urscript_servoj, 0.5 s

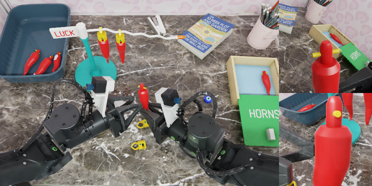R joints 50 76 19 45 2 11, 241 -15 147, 63 74 -23, 71 -67 -20, 20. L joints -44 73 18 49 14 -26, 243 21 178, 54 -83 -11, -71 -52 48, 40. Camera -2 3 716, 46 1 -89, 1 -100 0
servoj([0.8797, 1.3312, 0.3253, 0.7782, 0.0334, 0.1987]) # right
rq_move(199) # right
servoj([-0.7620, 1.2740, 0.3121, 0.8543, 0.2369, -0.4552]) # left
rq_move(141) # left

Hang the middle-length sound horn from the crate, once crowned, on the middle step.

servoj([0.8797, 1.3312, 0.3253, 0.7782, 0.0334, 0.1997]) # right
rq_move(255) # right
servoj([-0.7652, 1.3914, 0.3847, 0.9275, 0.2514, -0.4457]) # left
rq_move(142) # left
